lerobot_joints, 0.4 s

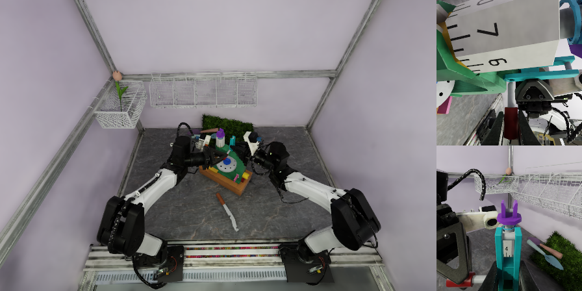R joints 30 85 51 36 -28 0, 367 -18 293, 55 83 1, 83 -55 0, 21. L joints -25 84 56 11 55 -64, 328 30 269, 22 -96 -17, -14 -21 97, 13. Camera -113 59 888, 63 -1 -78, -2 -100 0
{"right_j1.pos": 30.1, "right_j2.pos": 85.4, "right_j3.pos": 50.6, "right_j4.pos": 36.2, "right_j5.pos": -28.5, "right_j6.pos": -0.2, "right_grip.pos": 23, "left_j1.pos": -25.4, "left_j2.pos": 83.8, "left_j3.pos": 56.1, "left_j4.pos": 10.9, "left_j5.pos": 54.5, "left_j6.pos": -64.4, "left_grip.pos": 14}

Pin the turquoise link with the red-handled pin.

{"right_j1.pos": 30.1, "right_j2.pos": 85.4, "right_j3.pos": 50.6, "right_j4.pos": 36.2, "right_j5.pos": -28.5, "right_j6.pos": -0.2, "right_grip.pos": 15, "left_j1.pos": -25.5, "left_j2.pos": 84.8, "left_j3.pos": 56.9, "left_j4.pos": 10.9, "left_j5.pos": 54.9, "left_j6.pos": -64.1, "left_grip.pos": 8}
